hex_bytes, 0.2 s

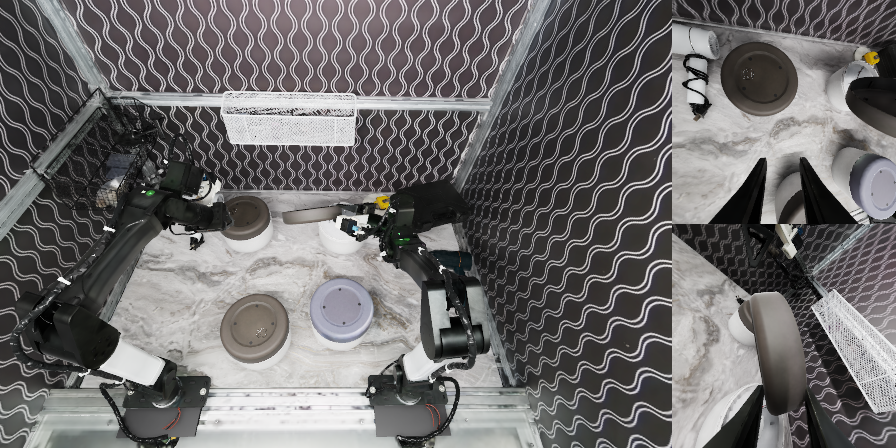R 27 643 552, -87 15 48, 19 -78 59, 41. L -283 641 511, 25 84 48, 97 -25 -7, 34. Camera 885, 2 78 62, 100 -3 0

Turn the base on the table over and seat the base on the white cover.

7498A179082675EC70B657AA6C77678BF8458A8A1A
